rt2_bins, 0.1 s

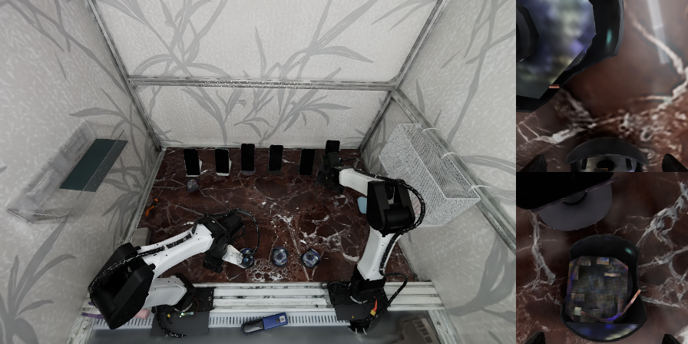R 451 -309 42, 44 -24 -86, -47 -88 1, 80. L 132 180 33, 1 0 -100, -92 39 -1, 84. Camera -122 76 854, 63 -5 -78, -4 -100 3

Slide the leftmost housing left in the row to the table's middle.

0 128 128 128 128 128 128 37 128 129 127 128 128 128 27
